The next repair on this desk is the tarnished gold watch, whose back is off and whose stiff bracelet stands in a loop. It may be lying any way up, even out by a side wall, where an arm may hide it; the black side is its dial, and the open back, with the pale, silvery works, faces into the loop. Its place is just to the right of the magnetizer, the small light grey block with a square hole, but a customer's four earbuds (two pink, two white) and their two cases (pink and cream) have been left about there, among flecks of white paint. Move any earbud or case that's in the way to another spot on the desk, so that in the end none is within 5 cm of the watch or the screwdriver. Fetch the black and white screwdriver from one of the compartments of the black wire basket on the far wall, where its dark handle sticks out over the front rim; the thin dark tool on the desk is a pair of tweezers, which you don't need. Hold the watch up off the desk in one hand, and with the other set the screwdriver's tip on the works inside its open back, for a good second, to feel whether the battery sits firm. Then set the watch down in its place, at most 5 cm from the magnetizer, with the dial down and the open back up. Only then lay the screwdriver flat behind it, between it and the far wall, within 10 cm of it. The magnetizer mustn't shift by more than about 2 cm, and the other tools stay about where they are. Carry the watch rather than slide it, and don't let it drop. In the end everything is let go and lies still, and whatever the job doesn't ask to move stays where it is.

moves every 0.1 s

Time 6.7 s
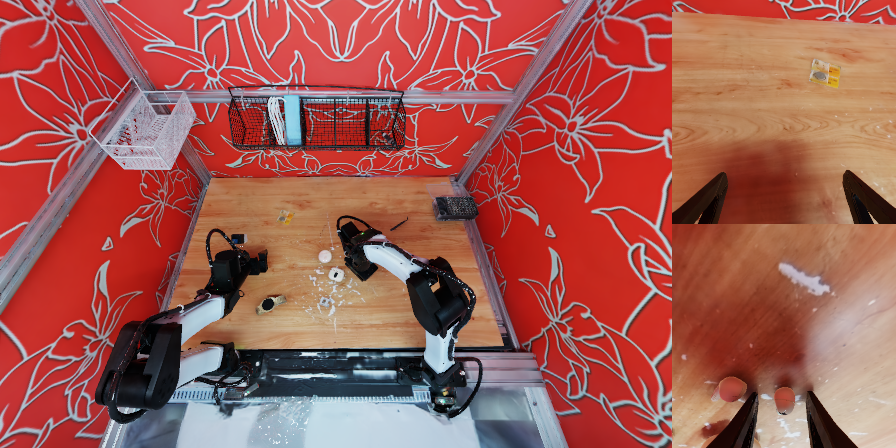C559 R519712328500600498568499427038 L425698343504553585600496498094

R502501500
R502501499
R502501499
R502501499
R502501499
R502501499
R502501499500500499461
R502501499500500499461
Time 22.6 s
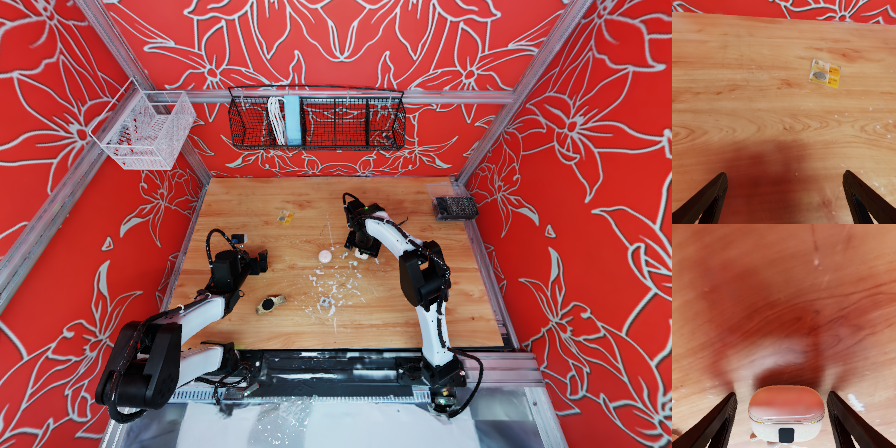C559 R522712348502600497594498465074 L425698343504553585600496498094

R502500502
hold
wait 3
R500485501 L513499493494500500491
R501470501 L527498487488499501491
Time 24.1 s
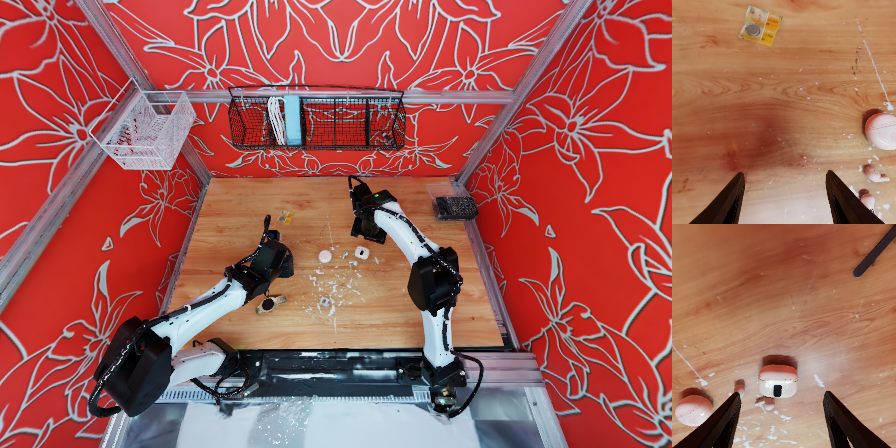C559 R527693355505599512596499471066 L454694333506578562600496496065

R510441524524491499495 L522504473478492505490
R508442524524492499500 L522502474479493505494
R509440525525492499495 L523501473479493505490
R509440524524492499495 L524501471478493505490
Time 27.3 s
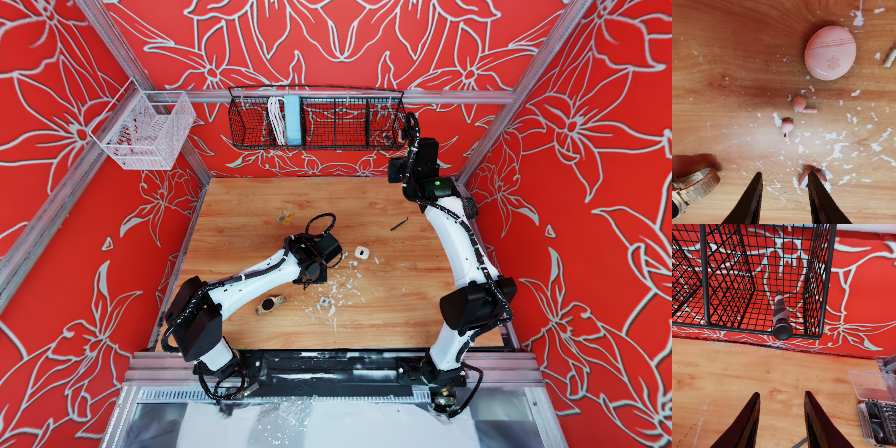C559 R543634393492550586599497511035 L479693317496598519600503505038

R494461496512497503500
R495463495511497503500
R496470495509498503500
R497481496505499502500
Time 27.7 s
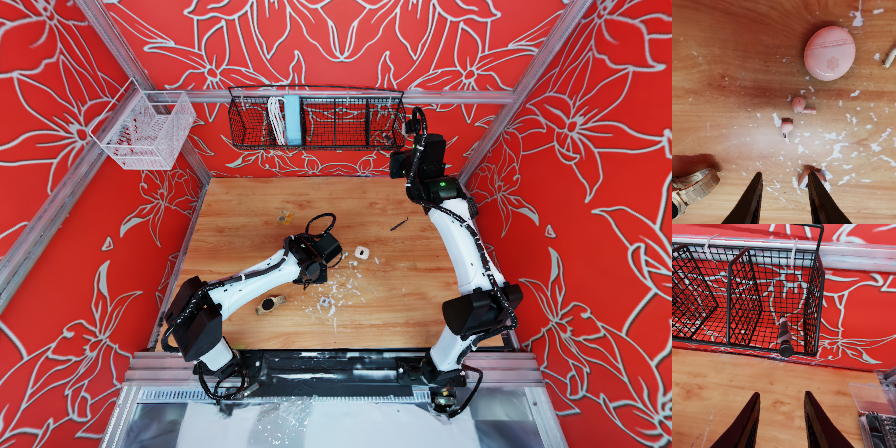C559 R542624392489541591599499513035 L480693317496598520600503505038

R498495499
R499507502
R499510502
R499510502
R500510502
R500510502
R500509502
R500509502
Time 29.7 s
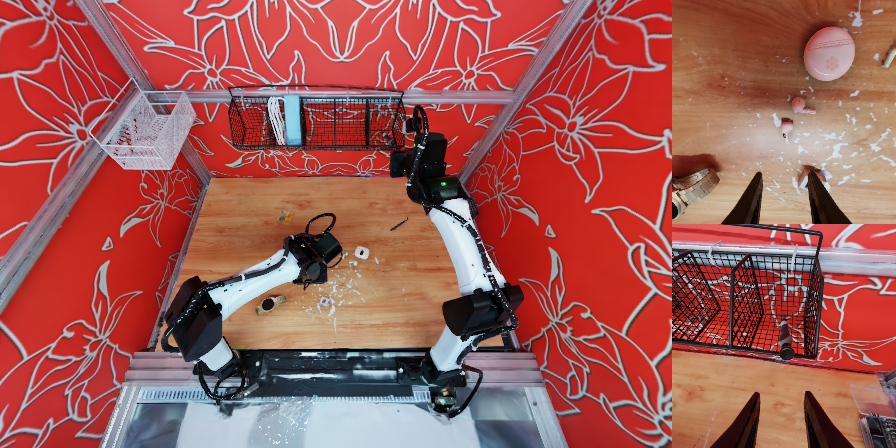C559 R542624392488541591599499513035 L480693317496598520600503505038

L501522509488493499500
L501530509485491498500
L499531505485491498500
L500520499488494497500
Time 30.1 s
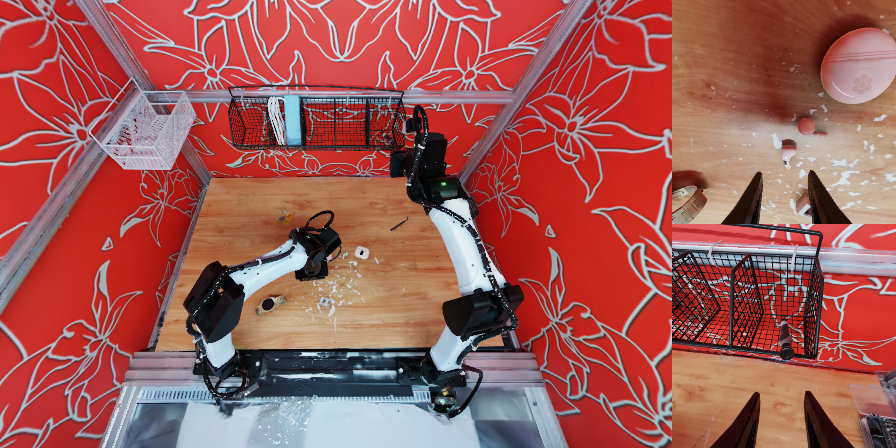C559 R542624392488541591599499513035 L479702321494600507599505511038

L504514498493496496500
L504511499496498496500
L502512498498498497500
L500512497497498499500
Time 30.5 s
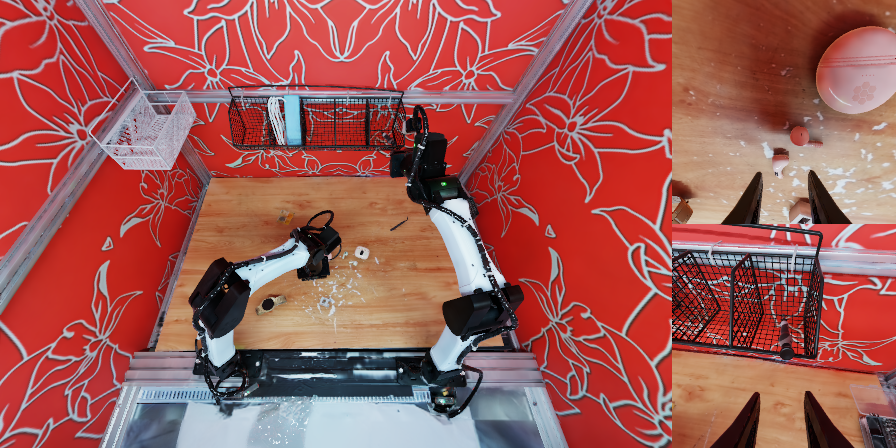C559 R542624392488541591599499513035 L481705321497600506599502512038

L497514495497498500500
L496515494496498500500
L495515494496498500500
L495516494496498500500
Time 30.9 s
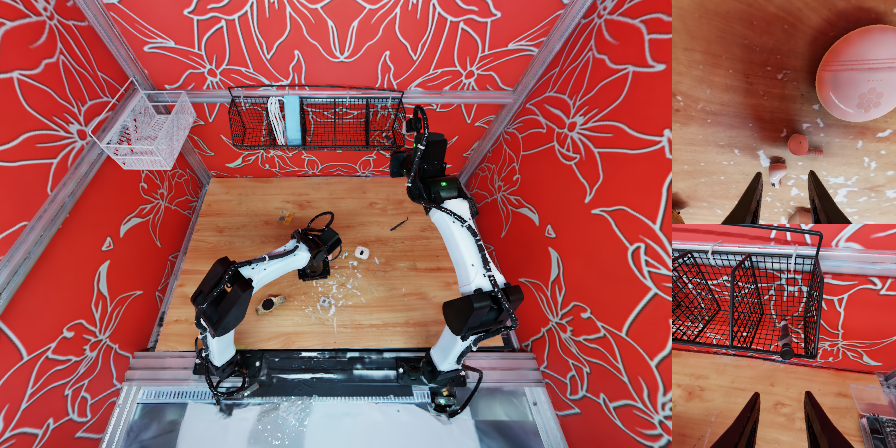C559 R542624392488541591599499513035 L481707322498600506599502512038

L495516494497498500500
L494513493497498501500
L495510494497498501500
L495507494497498501500
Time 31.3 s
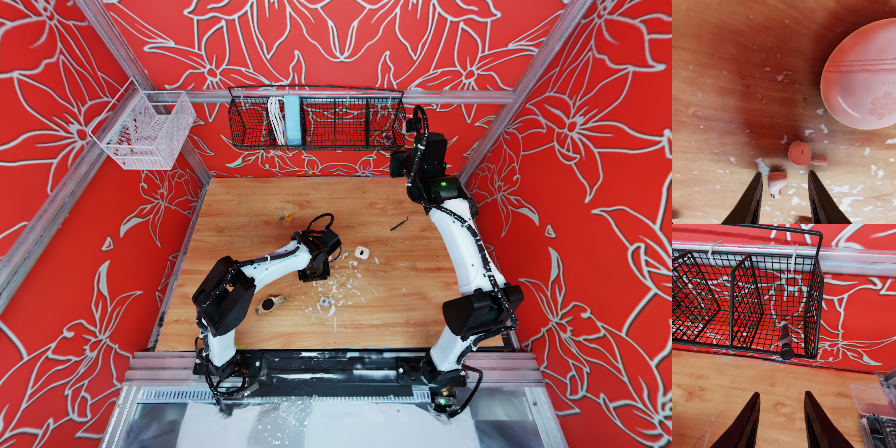C559 R542624392488541591599499513035 L481709322498600506599502512038

L495507494496498501500
L495506494496498501500
L495506494496498501500
L495505494497498500500
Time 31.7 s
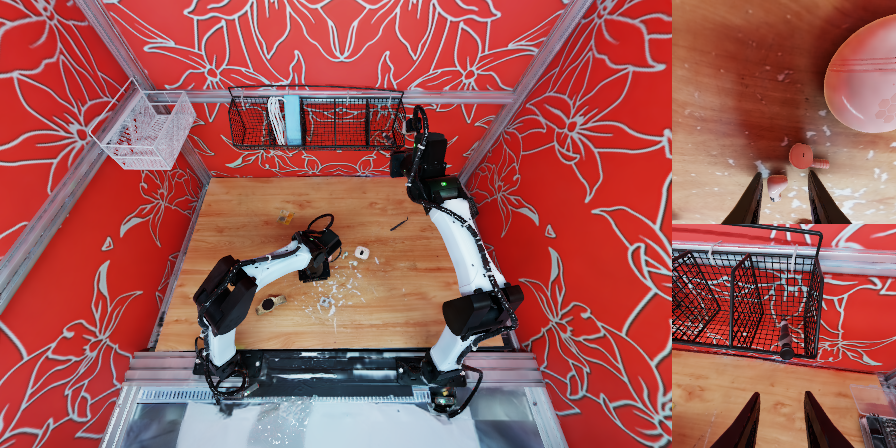C559 R542624392488541591599499513035 L481710321497600504599502513038

L495504495
L497502497
L497501497
L497501497
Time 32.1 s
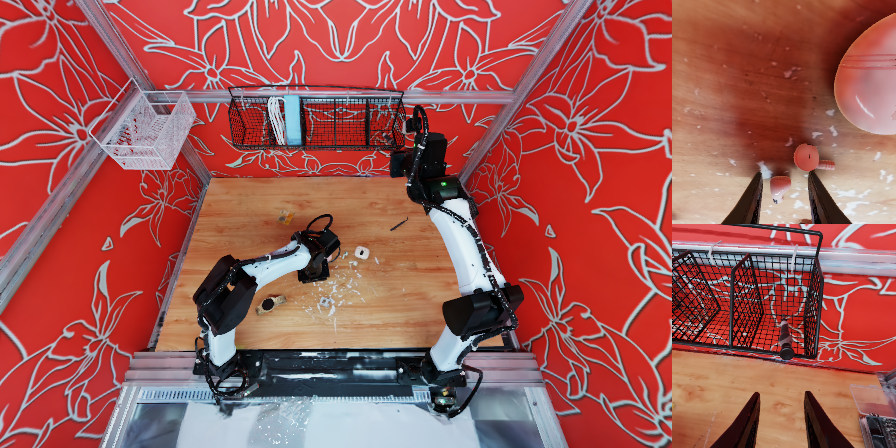C559 R542624392488541591599499513035 L481710321498600503599502514038

L497501497
L497501497
L498501498
L498501498
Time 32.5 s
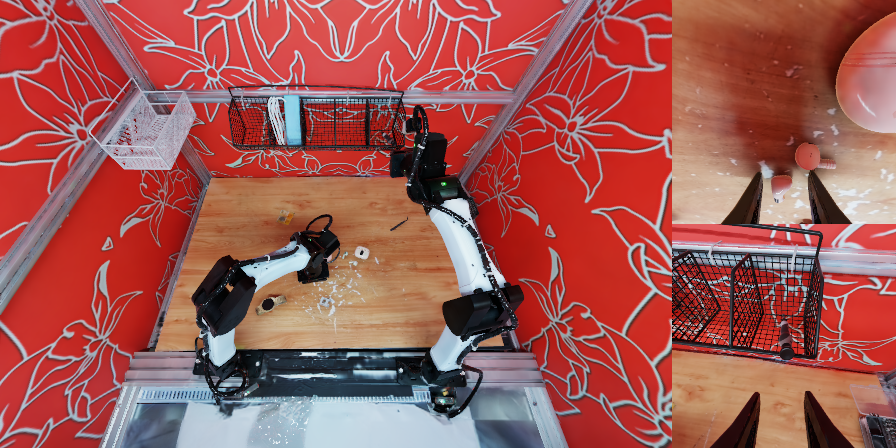C559 R542624392488541591599499513035 L481710321498600504599501514038

L498501498
L498501498
L498501498
L498501498
L498501498
L498501498
L498501498
L498501498
L498501498499500501462
L498501498499500501462
L500501499500501501484
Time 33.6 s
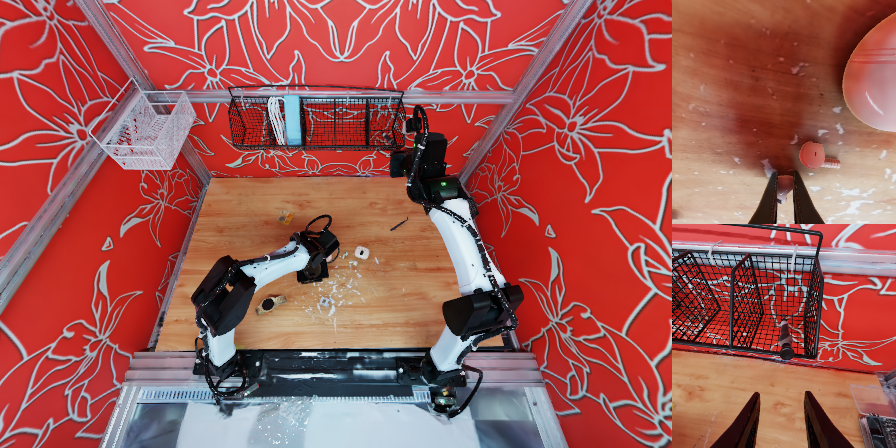C559 R542624392488541591599499513035 L480710320498600503599502515014

L500501500500501501487
L500501500500501501487
L500501500500501501487
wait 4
L500489500
L500477500
L498466509500497500490
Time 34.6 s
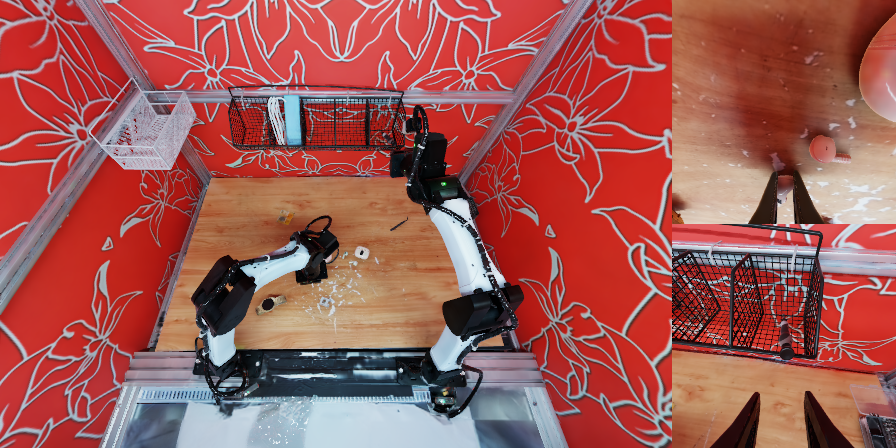C559 R542624392488541591599499513035 L479709319495600500599505514014

L499456522502494498490
L495461537504487497490
L489472544503480498490
L489486533502482499490
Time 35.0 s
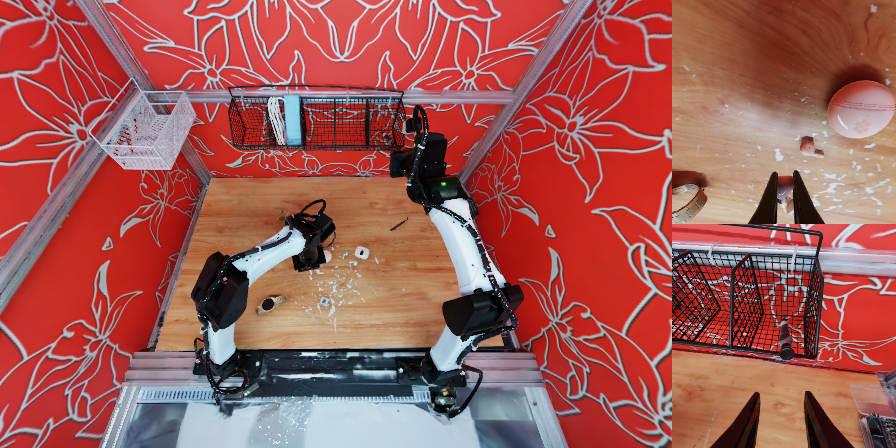C559 R542624392488541591599499513035 L476700329496600500596504526014

L489493532502480499490
L491493532503479499490
L497490531504483497490
L498497527505488497490
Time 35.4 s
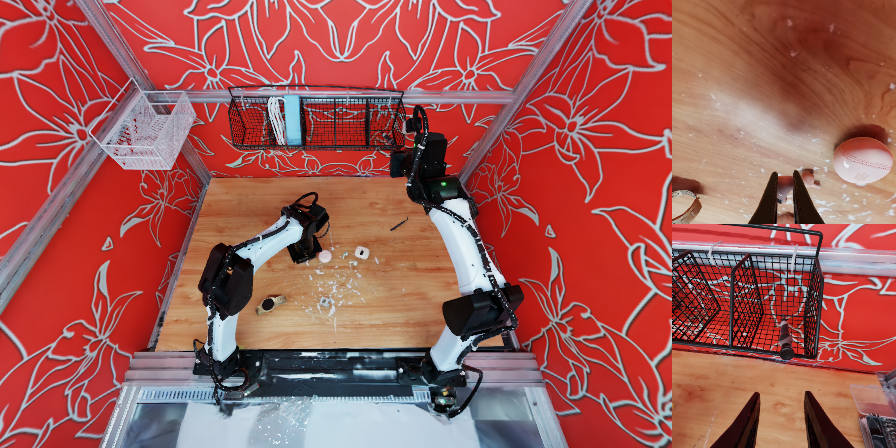C559 R542624392488541591599499513035 L472702336494600498590507542014

L500503518505493497490
L503507515505496497490
L503508516505497497490
L502508516505497497490
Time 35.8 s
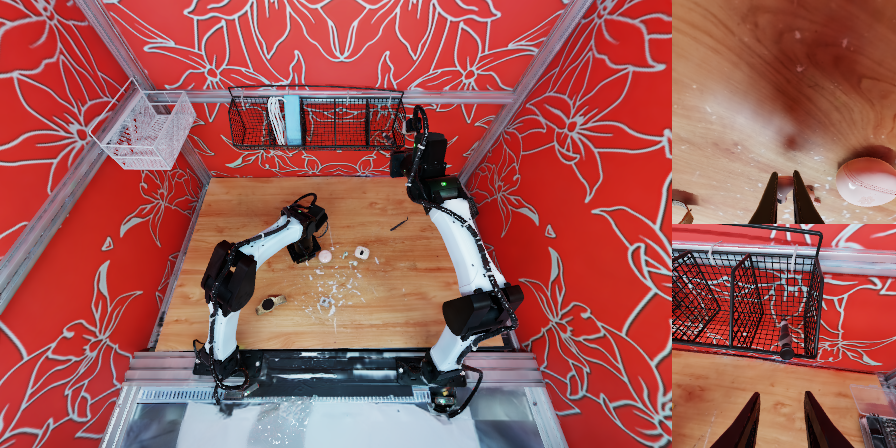C559 R542624392488541591599499513035 L472706337493600497589507545014

L502503516505497497490
L503502514505498497490
L504501512506498497490
L504502511506498497490
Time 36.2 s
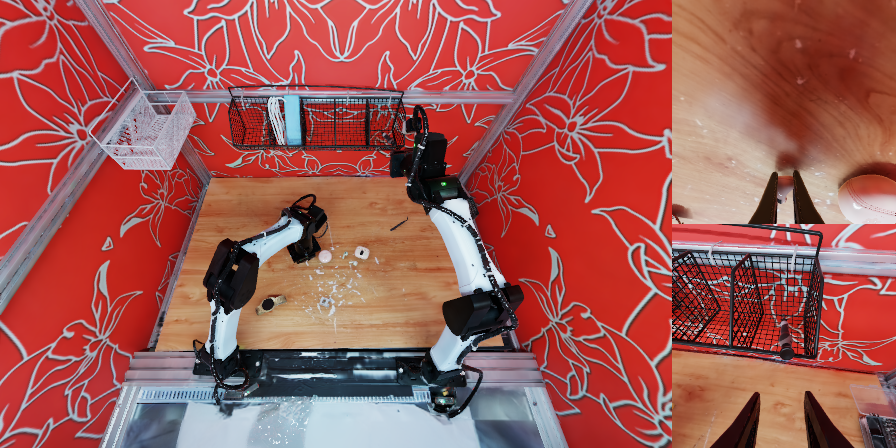C559 R542624392488541591599499513035 L471709338493600497589507546014

L503503511505498497490
L504501512506498497490
L505499513506498497490
L504498512505499497490
L504498512505498497523
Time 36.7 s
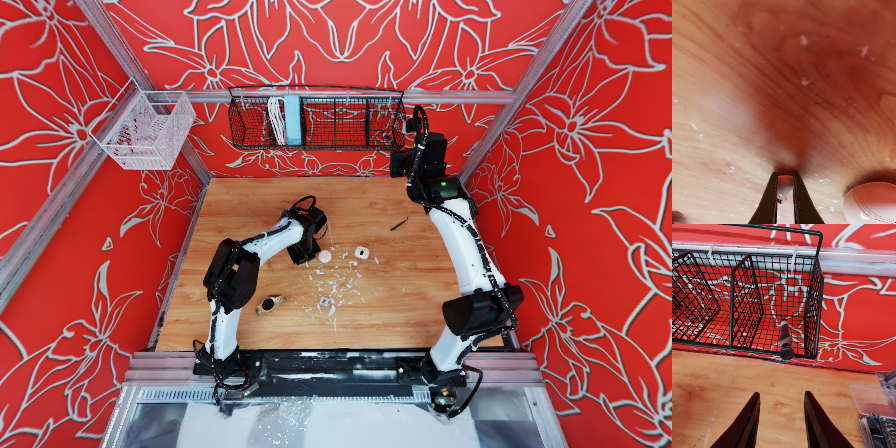C559 R542624392488541591599499513035 L471710337493600497589508546015

L505498512505498497523
L505498513506499496519
L500500500500500500500
L500500500
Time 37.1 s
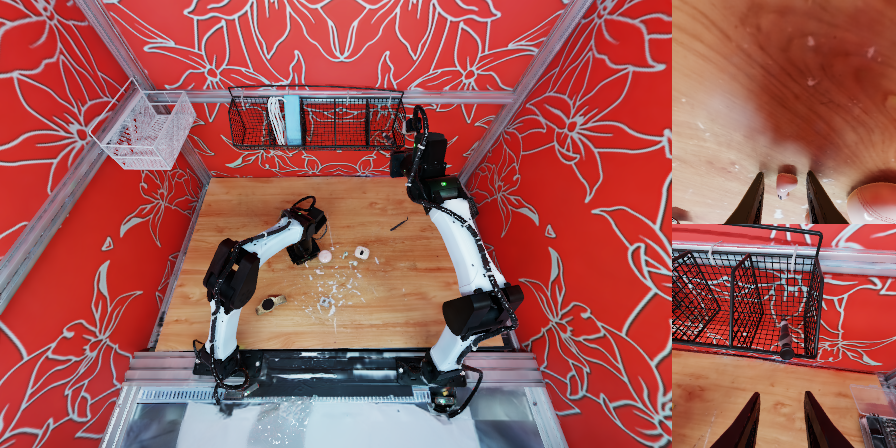C559 R542624392488541591599499513035 L470710337492600496589509546036

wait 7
L503484504
L506468508
L511460506501496499500
L516457502504491498500
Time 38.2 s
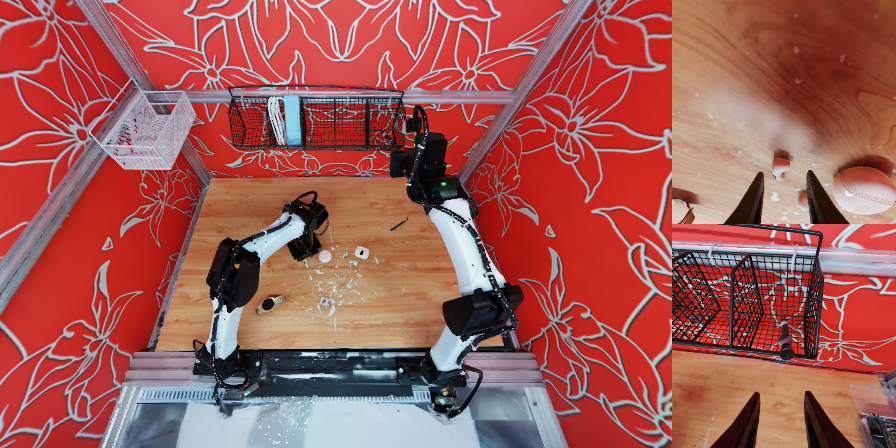C559 R542624392488541591599499513035 L472705339491599495588510547036

L515466493503484498500
L515472488504479498500
L518471488506476497500
L520469489508474495500
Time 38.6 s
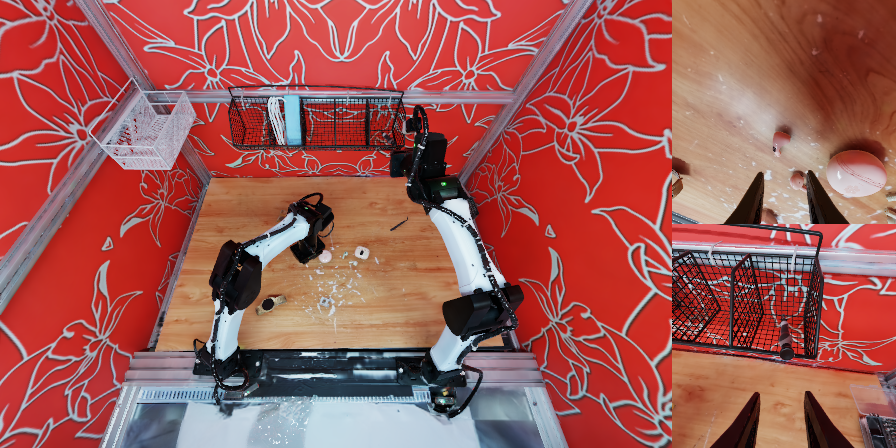C559 R542624392488541591599499513035 L475702335489599492579513560036

L519468488508474494500
L517469489508476494500
L516472491507479494500
L512476496507484495500
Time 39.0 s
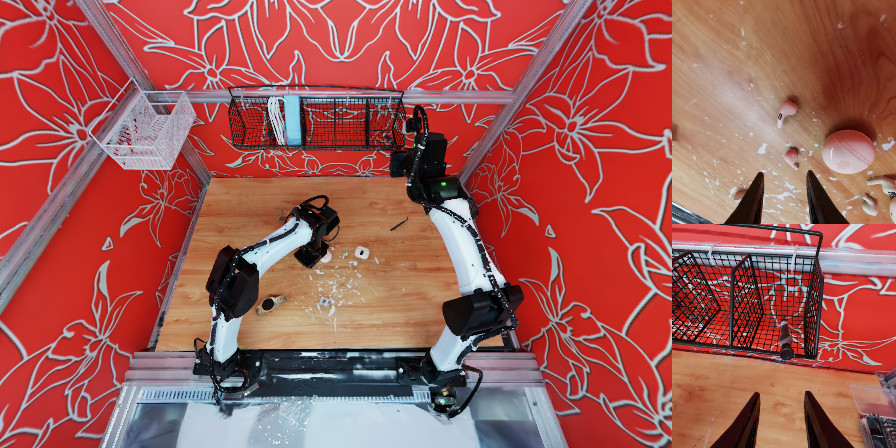C559 R542624392488541591599499513035 L479698330490599494565511575036

L511478497506487495500
L510478497506488495500
L511477497506488494500
L511476496507489494500
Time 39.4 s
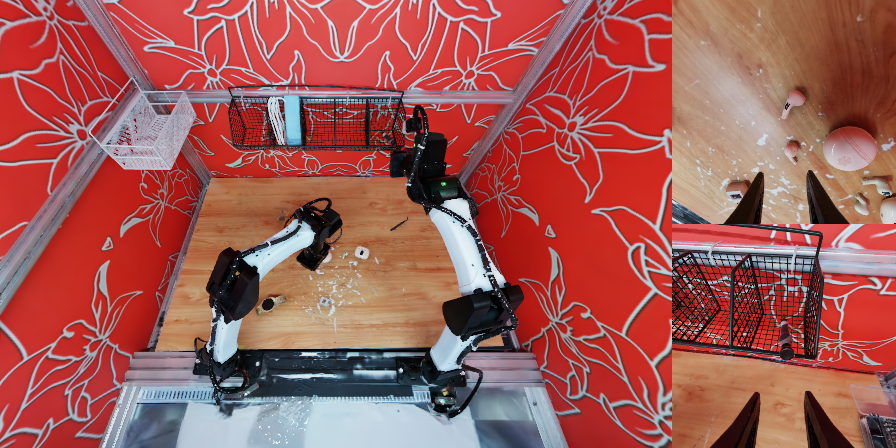C559 R542624392488541591599499513035 L480698329490599494557511581036

L512475496507489494500
L511476498507490494500
L510478501506493494500
L507480503506495494500
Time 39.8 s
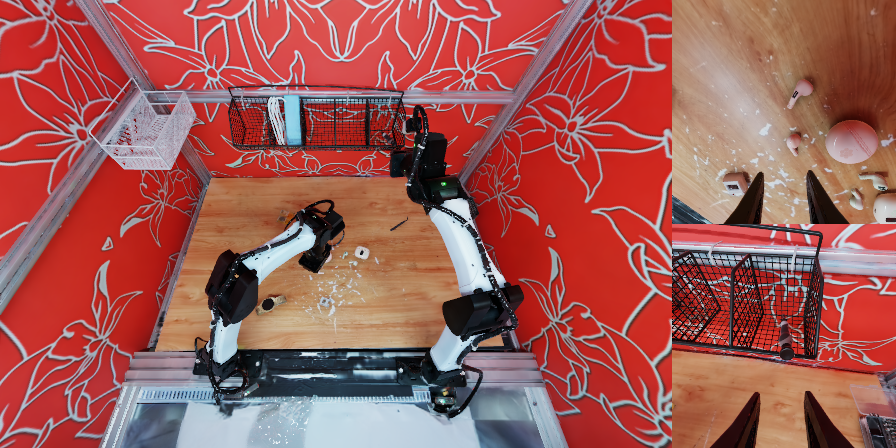C559 R542624392488541591599499513035 L482697327490599494551510585036

L506480503506497494500
L506480503506498494500
L507479504506498494500
L507481504505499495500
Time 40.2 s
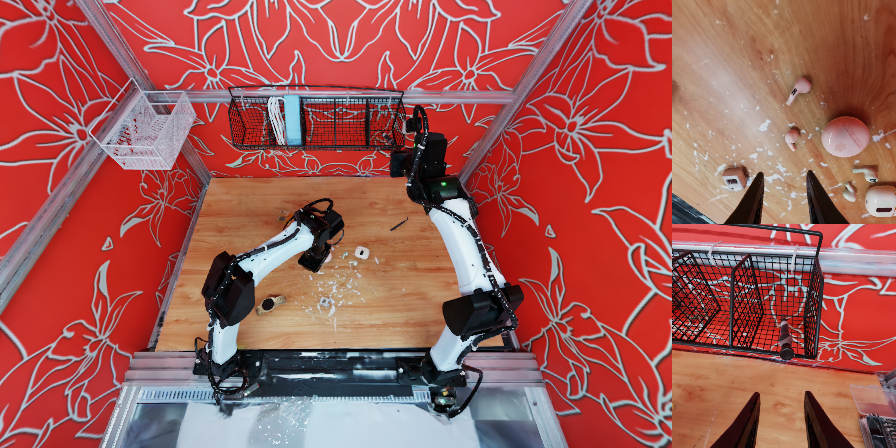C559 R542624392488541591599499513035 L482694327493600497550506586036

L506488503503499496500
L505495503
L504498502
L503498502
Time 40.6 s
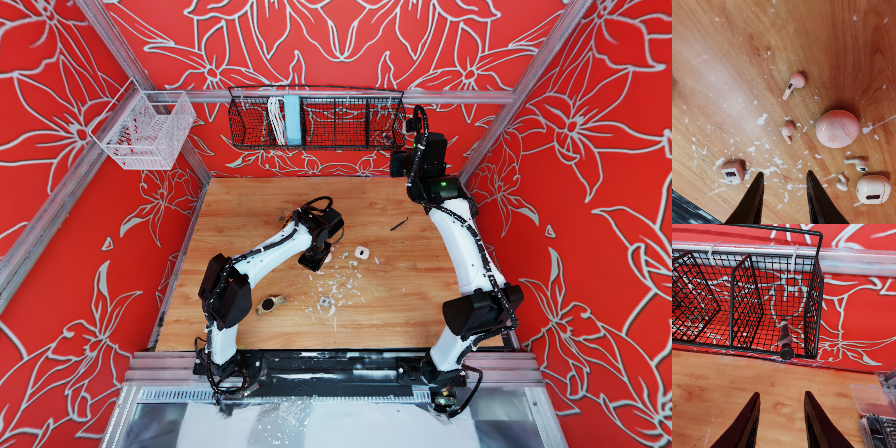C559 R542624392488541591599499513035 L483692327495600499549504587036

L502499502
hold
hold
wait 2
L499515501500494501500
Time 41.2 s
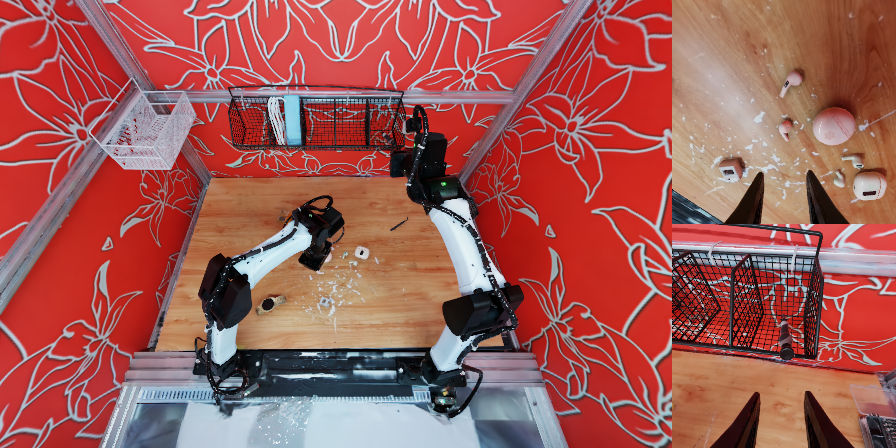C559 R542624392488541591599499513035 L483692328496600499549502587036

L499527501500490501500
L498536501500486501500
L496530499499489502500
L498527501499493502500
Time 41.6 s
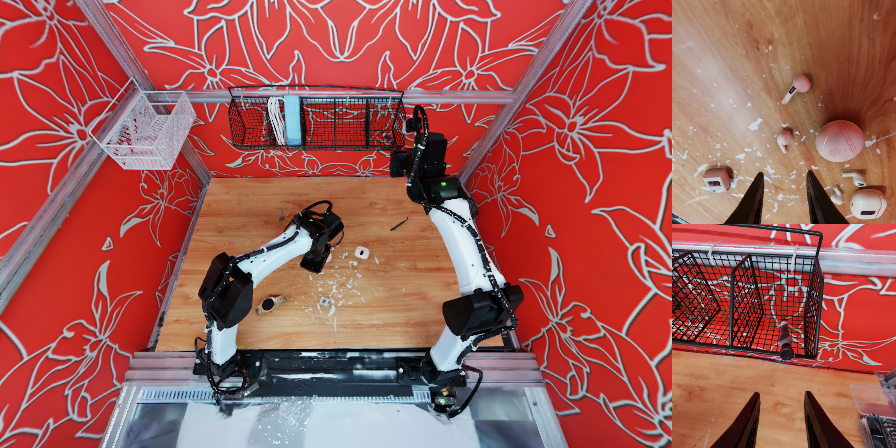C559 R542624392488541591599499513035 L484697328497600500540501591036

L498527501499496502500
L496531499498497503500
L494530496497497504500
L495528497497498504500
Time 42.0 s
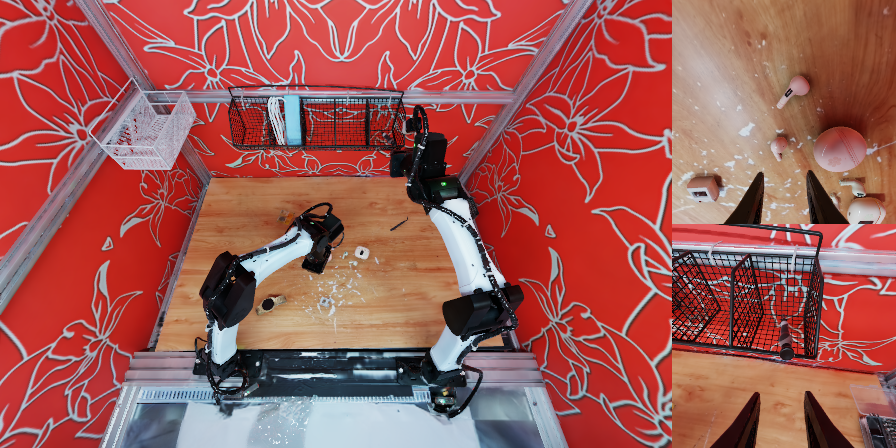C559 R542624392488541591599499513035 L484701329498600501538499593036

L495525497497499503500
L494525497497499504500
L493526495497499504500
L494527494497499504500
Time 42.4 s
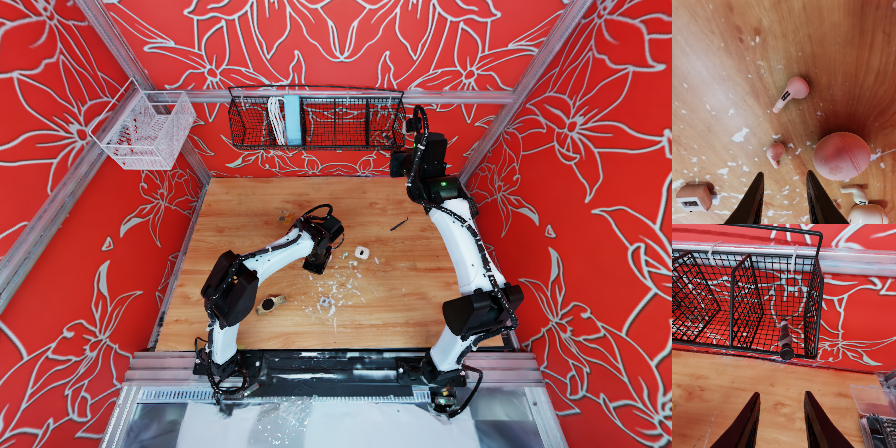C559 R542624392488541591599499513035 L485704329499600502538499593036

L493526494497499504500
L493523495497499504500
L493520496497500504500
L493518495496500504500
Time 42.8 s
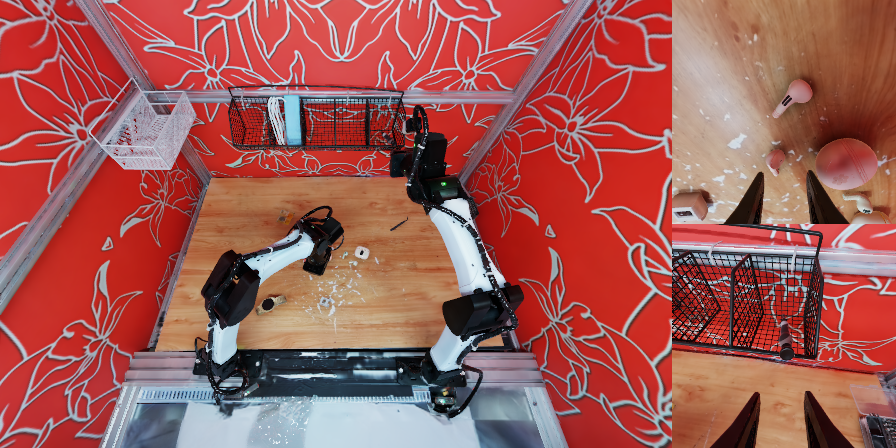C559 R542624392488541591599499513035 L485705330499600502537498593036

L492518495496500505500
L492517494496500505500
L493517494496500505500
L493514495497500504500
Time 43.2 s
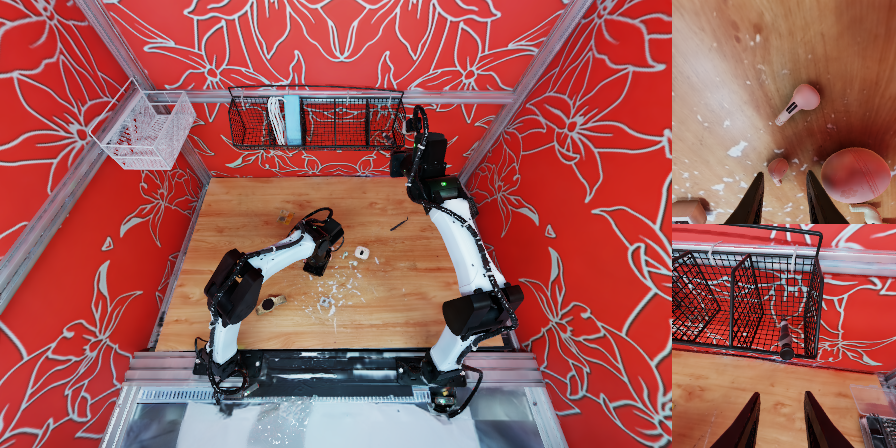C559 R542624392488541591599499513035 L484708329497600500537501593036

L494509496498500503500
L496503498
hold
hold
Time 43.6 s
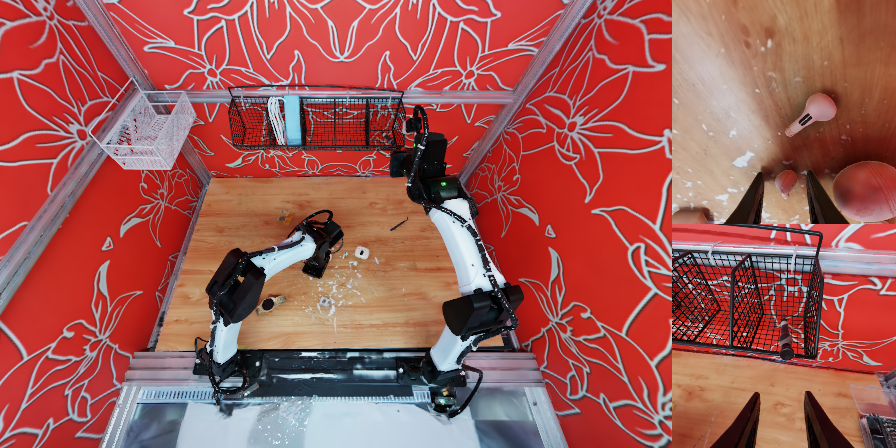C559 R542624392488541591599499513035 L483710328495600499537503593036

hold
L500500500500500500464
L500500500500500500464
L500500500500500500485
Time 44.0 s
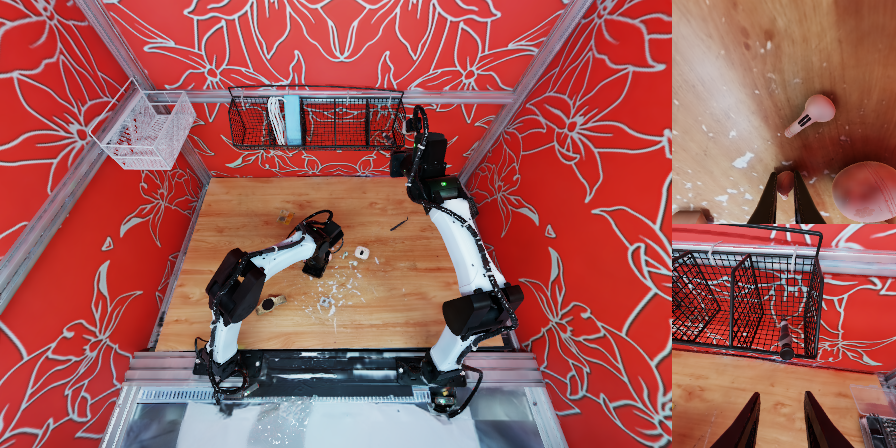C559 R542624392488541591599499513035 L483710328495600499537503593015

L500500500500500500486
L500500500500500500486
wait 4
L500489500
L500479500
L497467493500502500490
L494456487501504499490
L487460475501510499490
